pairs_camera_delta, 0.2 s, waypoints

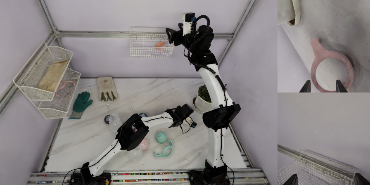R 180 -328 744, -50 -75 44, 87 -41 28, 77. L 266 128 957, 31 -10 94, -50 83 26, 32. Camera 870, 2 -65 -76

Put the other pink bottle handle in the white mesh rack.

R: position x=+0 y=+0 z=+0 rotation rx=-0.1 ry=+0.0 rz=+0.0 grip=-1 | L: position x=+9 y=-15 z=+9 rotation rx=+1.2 ry=+2.5 rz=+0.4 grip=+1
